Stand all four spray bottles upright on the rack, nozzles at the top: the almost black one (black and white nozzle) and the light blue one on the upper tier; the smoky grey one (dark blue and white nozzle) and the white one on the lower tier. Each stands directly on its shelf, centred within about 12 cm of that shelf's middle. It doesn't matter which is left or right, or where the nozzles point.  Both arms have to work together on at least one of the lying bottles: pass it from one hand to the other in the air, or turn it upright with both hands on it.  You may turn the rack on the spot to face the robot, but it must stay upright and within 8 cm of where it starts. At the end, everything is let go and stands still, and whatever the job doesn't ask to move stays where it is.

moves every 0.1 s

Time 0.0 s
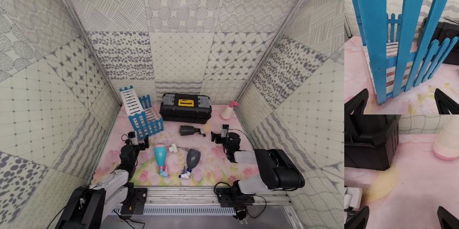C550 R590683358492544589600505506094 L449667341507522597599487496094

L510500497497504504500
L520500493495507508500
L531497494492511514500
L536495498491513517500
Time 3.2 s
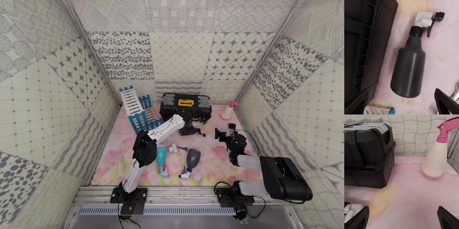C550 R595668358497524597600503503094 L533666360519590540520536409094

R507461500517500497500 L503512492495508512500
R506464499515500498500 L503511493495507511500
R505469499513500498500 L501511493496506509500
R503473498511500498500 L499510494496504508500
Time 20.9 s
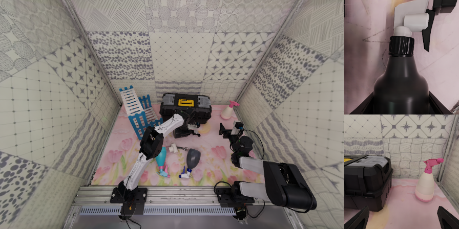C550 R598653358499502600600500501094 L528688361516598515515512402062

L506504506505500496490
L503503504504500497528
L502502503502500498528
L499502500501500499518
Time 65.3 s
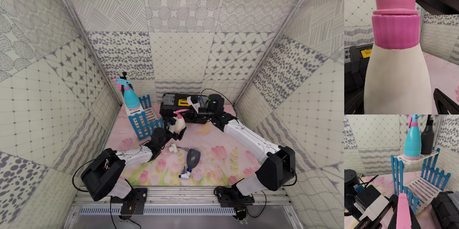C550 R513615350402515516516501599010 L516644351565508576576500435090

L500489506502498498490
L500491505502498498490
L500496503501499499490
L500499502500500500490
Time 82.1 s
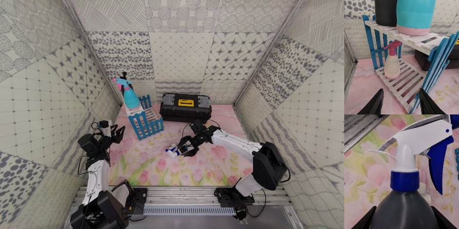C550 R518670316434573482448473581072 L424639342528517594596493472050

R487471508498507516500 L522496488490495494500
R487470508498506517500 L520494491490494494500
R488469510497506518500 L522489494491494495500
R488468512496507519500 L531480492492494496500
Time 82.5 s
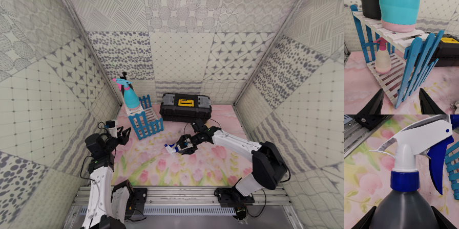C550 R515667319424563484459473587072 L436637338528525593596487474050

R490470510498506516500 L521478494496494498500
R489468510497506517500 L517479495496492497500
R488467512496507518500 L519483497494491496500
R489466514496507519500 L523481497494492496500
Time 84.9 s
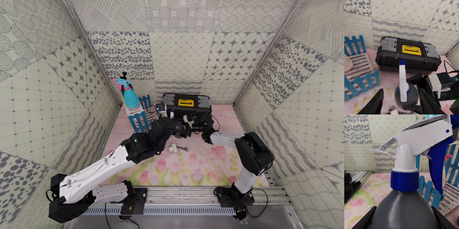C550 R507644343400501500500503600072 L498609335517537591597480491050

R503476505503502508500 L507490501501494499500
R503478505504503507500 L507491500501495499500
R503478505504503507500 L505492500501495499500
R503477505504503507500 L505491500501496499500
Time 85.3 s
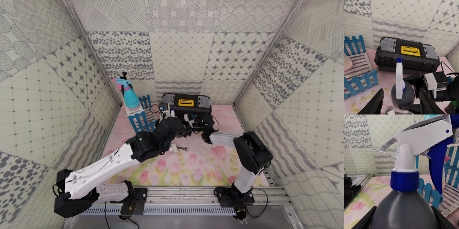C550 R507642344400498500500505600072 L502608335515537592598480493050

R503478505504503506500 L506491501501496499500
R503479506504503506500 L505492501501496499500
R503479505505503506500 L503493501501497499500
R503480504505503505500 L501494500501497499500
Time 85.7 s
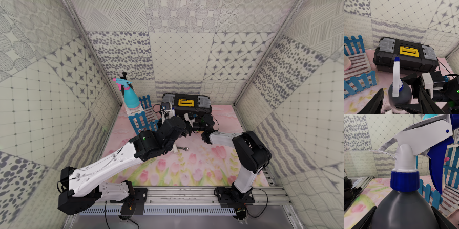C550 R507642344400496500500507600072 L504608335514537592598479494050

R502480504505503505500 L499494500
R502480503506503504500 L499494500
R502481503506503504500 L499494501
R502482503506503504500 L499494501
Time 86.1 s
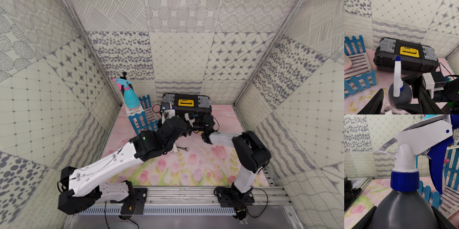C550 R507641344400495500500506600072 L504607335513537592598479495050

R502484503505503503500 L499495501
R502487502504502502500 L499498500
R501489501502501502500
R501490500
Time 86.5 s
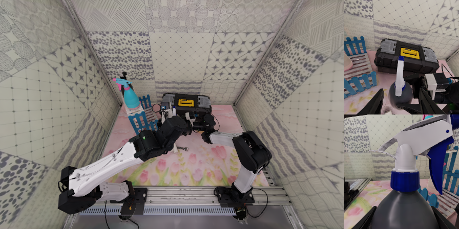C550 R508639345400493502502504600072 L503606335512536593598478496050

R500493500
R500496499
hold
hold
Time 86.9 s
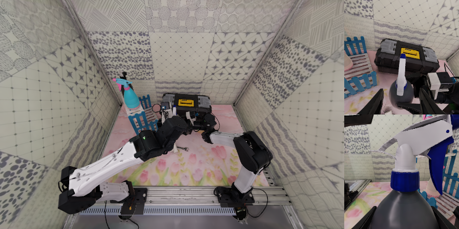C550 R508637345400491502502502600072 L503606335512536593598479496050

hold
hold
hold
R500502500
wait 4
L503505513498501501500
L505509526497501501500
L506509524
L506509525
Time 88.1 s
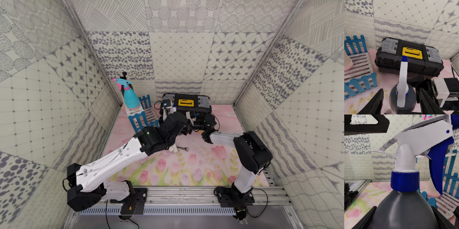C550 R508637345400491502502502600072 L504609341510539592598480498050

L507506522500503499500
L506504523501502498500
L505505522
L506505518501503499500
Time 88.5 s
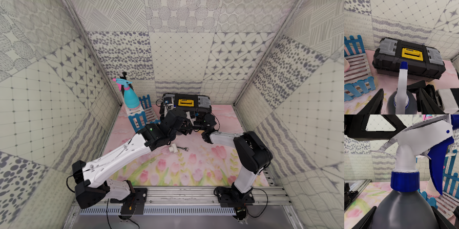C550 R508637345400491502502502600072 L505611347510539591598480498050

L505504516
L504504514
L504506513
L504507512
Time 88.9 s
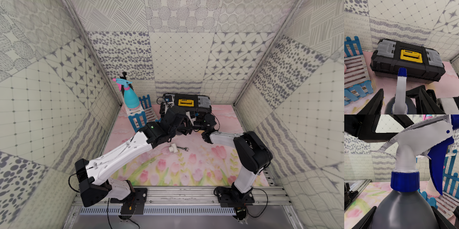C550 R508637345400491502502502600072 L506612350512538592598479497050

L504507512
L503507512
L502506510
L501504507
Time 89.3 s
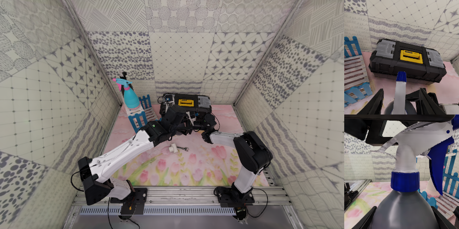C550 R508637345400491502502502600072 L506613352512539591598479496050

L501502505
L501502504500501500495
L501503504500501500495
L500503504500501500490
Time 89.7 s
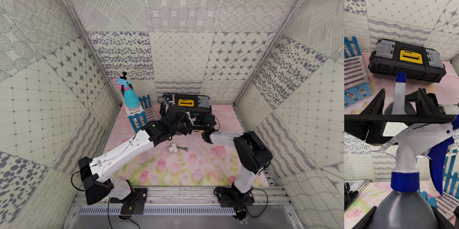C550 R508637345400491502502502600072 L506613353512539591598479496046

L500502504500501500490
L500502502500500501490
L501503501500500501490
L501503500500500501490
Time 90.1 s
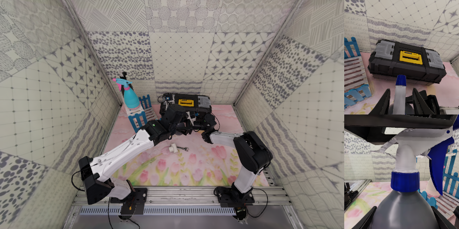C550 R508637345400491502502502600072 L506613354513538592598479495029

L500502499500500500490
L500502499500500500490
L500501499500500500490
L500499499500500500490
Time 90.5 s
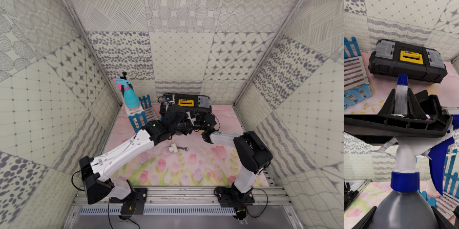C550 R508637345400491502502502600072 L506614354512538592598480496015

L500499499500500500491
L500499499500500499493
L500499499500500499494
L500498500500499498495
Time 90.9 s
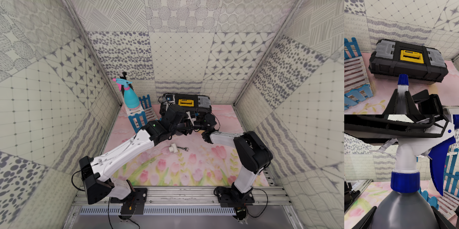C550 R508637345400492501501503600072 L506614354512539591598481495009

L500498500500499498495
R500500502 L499498500500499498495
R500500503 L499498500500499498495
R500500503 L499498500500499498505
R500500503 L499498500
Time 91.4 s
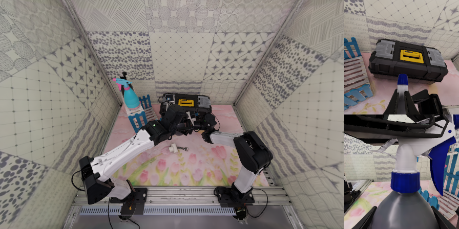C550 R508637345400492501501504600072 L506615354512539591598481495008

R500500503 L499498500
R500500503 L499498500
R500500503 L500498500
R500500503 L500498500
R500500503 L500498500
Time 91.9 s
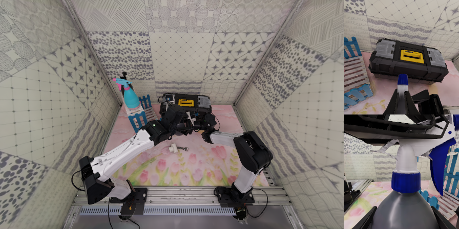C550 R508637345400492501501503600071 L506615354512539591598481495008

R500500502 L500497500
R500500502 L500497500
R500500502 L500497500
R500500502 L501497500
R500500502 L501497500
R500500502 L500497500
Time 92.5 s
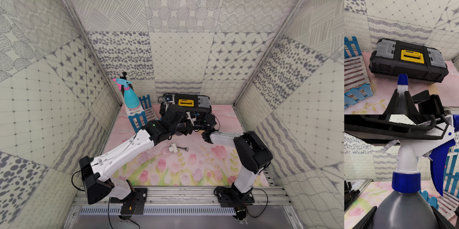C550 R508637345400492501501502600071 L506615354512539591598480496008

R500500502500502500523 L500497500
R500500502500502500523 L500497500
R500501498499499499514 L502497500
R499502492498495499500 L503498499
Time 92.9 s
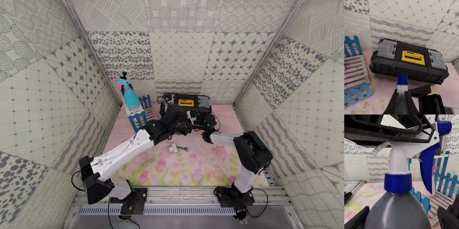C550 R508636348401490508508500600093 L505615354510539592598478498008

R499503491498494498500 L503498499501502502500
R499503491498494499500 L503498499501502502500
R510503491498494499500 L494491509502498504500
R522504491498495499500 L484485520502494507500
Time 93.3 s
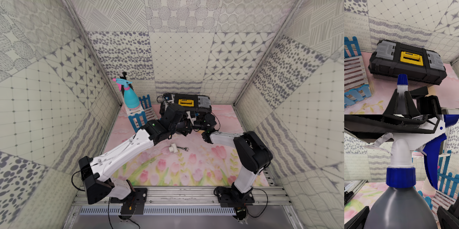C550 R508637347401491506506501600093 L506613354511538592597477497008

R524503492499496499500 L480486523502492508500
R531498493500497500500 L472493528501489512500
R531495487501494500500 L464494532501485514500
R534494484501493501500 L458491536501483515500
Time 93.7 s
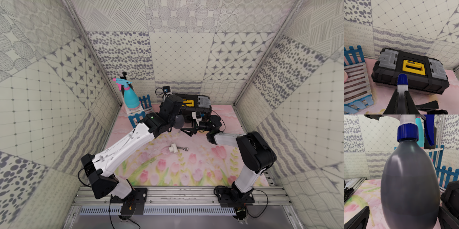C550 R519641349401493509509504600093 L502605362505535594598479502008

R525492484502492501500 L464494529501484514500
R524489485503493501500 L464499527500485515500
R525486487503494501500 L466505526498485516500
R531485488503496501500 L463505532497484517500
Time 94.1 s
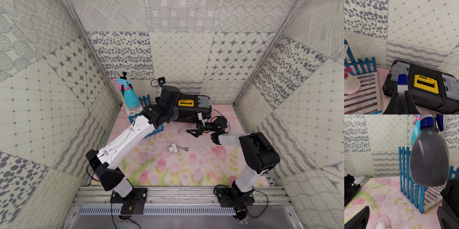C550 R527640347400492506505504600093 L493599371490530595598485515008

R524486490503497501500 L467508526496486515500
R518486490502496501500 L466512524496486515500
R514486490502496500500 L464515524495485516500
R515486491502496500500 L461516529495483516500
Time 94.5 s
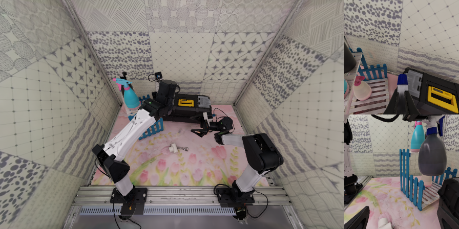C550 R532638346400491505505503600093 L486597378479528594597491525008

R513488493501497500500 L458525530493481516500
R508491493501497500500 L460533527492481516500
R503493493501497500500 L462537524491481515500
R502494493 L465542521491481514500
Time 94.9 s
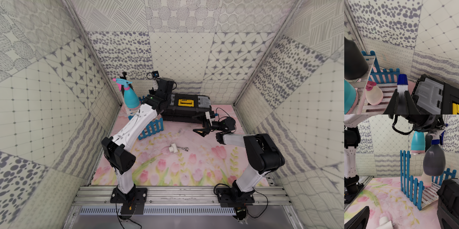C550 R535637346400491504504503600093 L475603388459528587591501542008

R502495494 L466545518491482512500
R502495495 L466548515491482512500
R502496496 L473539510493485509500
R502496497 L475542509494486507500
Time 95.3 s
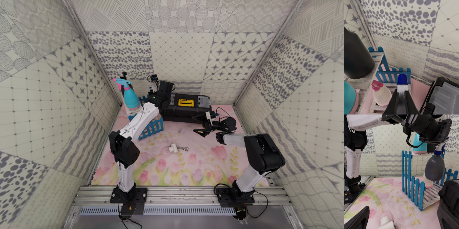C550 R535636345400491502502502600093 L468612393447529580585509553008

R501498498 L475547509495486505500
L473554510495485504500
L476549508494487504500
L478552508495489501500
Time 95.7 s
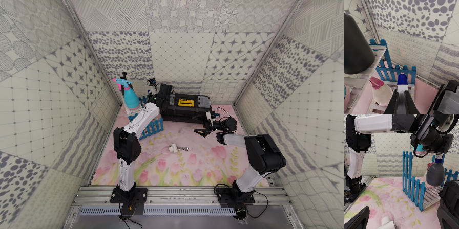C550 R535635344400491502502502600093 L464622397440530574580509560008

L479553507497490497500
L478553507498490495500
L481555507498492495500
L486554505497494496500
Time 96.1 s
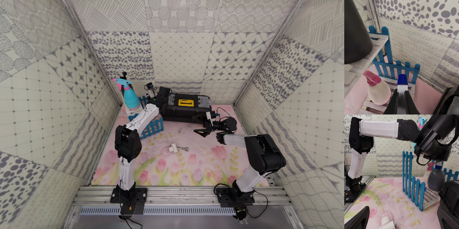C550 R535635344400491502502502600093 L460630399438532571576502565008

L490550503496496497500
L492542502497497498500
L492538501496497500500
L491536500495497502500
